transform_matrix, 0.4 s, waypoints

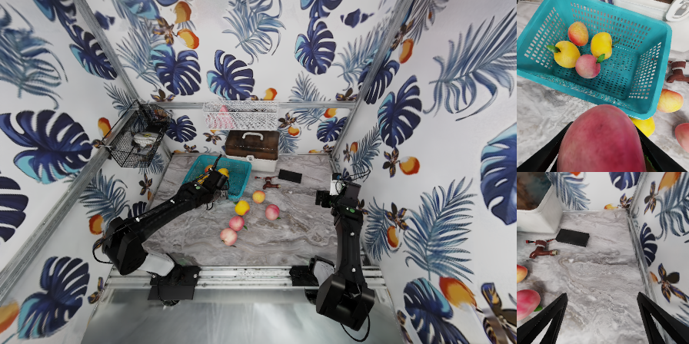R 299 -379 206, 75 -5 -66, -7 -100 -1, 93. L 331 141 171, 58 5 -81, 12 -99 3, 70. Camera -126 -63 895, 63 1 -78, 0 -100 0
right matrix: 0.659 -0.073 0.749 0.299 -0.052 -0.997 -0.051 -0.379 0.751 -0.005 -0.661 0.206; gripper: 0.093
left matrix: 0.804 0.117 0.582 0.331 0.111 -0.993 0.045 0.141 0.583 0.028 -0.812 0.171; gripper: 0.070

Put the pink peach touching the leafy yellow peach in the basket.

right matrix: 0.657 -0.073 0.750 0.299 -0.052 -0.997 -0.052 -0.379 0.752 -0.005 -0.659 0.206
left matrix: 0.773 0.094 0.628 0.339 0.107 -0.994 0.017 0.134 0.626 0.054 -0.778 0.183; gripper: 0.030
